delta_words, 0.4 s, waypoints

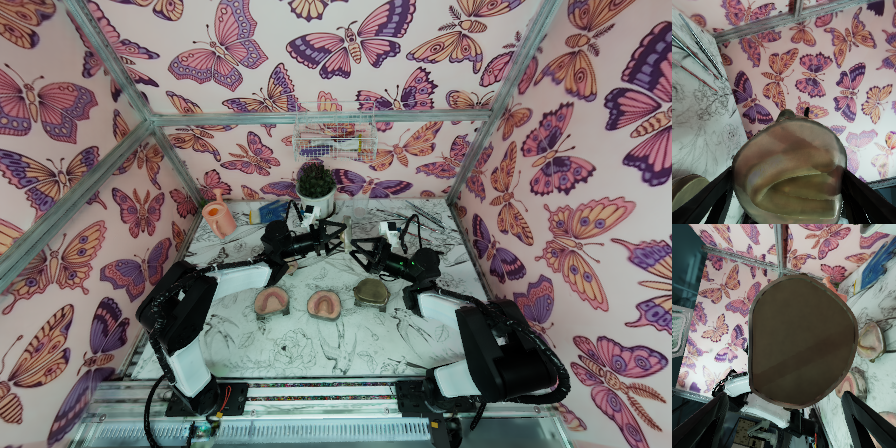R 46 557 371, -92 -11 38, -1 97 26, 95. L 12 557 423, 96 -6 26, 0 -97 -24, 88. Camera 798, -1 77 64, 100 1 0

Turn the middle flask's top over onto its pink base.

R left 4 down 5 away 23 tipnear 1 cw 1 L down 2 away 1 tipaway 0 close 28
